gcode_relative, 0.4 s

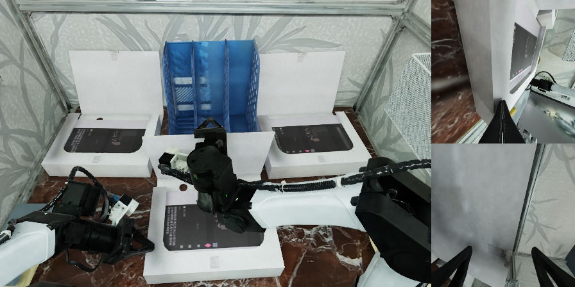R 346 3 234, 99 1 -10, 10 7 99, 94. L 149 150 71, 9 -78 -61, 7 -61 79, 0. Camera -117 -1 707, 68 -1 -73, 0 -100 1

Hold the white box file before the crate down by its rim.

T1 G91 G1 X30.9 Y0.9 Z-8.1 A0.3 B-1.4 C0.0 S94.0
T2 G91 G1 X0.0 Y0.6 Z0.0 A0.0 B-0.1 C0.4 S0.0
